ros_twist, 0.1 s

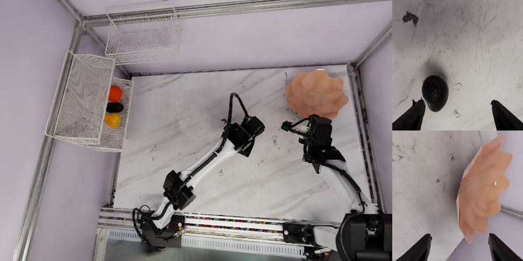R 428 -318 98, 69 -19 -69, 67 -19 72, 69. L 341 -15 100, 15 5 -99, -40 -91 -11, 78. Camera 146 -1 977, 27 17 -95, 5 -99 -16

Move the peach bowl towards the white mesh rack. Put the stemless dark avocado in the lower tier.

right_twist: {linear: {x: 0.017, y: -0.003, z: -0.027}, angular: {x: 0.00, y: 0.05, z: -0.01}}
right_gripper: {position: 0.067}
left_twist: {linear: {x: -0.006, y: 0.022, z: 0.003}, angular: {x: 0.00, y: 0.00, z: 0.00}}
left_gripper: {position: 0.078}
